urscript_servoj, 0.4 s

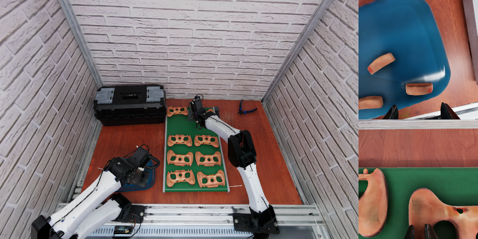R joints 31 143 120 -24 17 19, 575 -17 62, 70 9 -71, 10 -99 -3, 12. L joints -31 48 41 -69 -5 -21, 135 237 108, 22 -4 -97, -18 -98 0, 42. Camera -110 72 900, 60 1 -80, 6 -100 4
servoj([0.5437, 2.4934, 2.0867, -0.4111, 0.3025, 0.3293]) # right
rq_move(223) # right
servoj([-0.5404, 0.8455, 0.7105, -1.2075, -0.0889, -0.3643]) # left
rq_move(141) # left

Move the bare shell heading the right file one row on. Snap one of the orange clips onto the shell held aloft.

servoj([0.5439, 2.4954, 2.0975, -0.4161, 0.3019, 0.3306]) # right
rq_move(255) # right
rq_move(142) # left
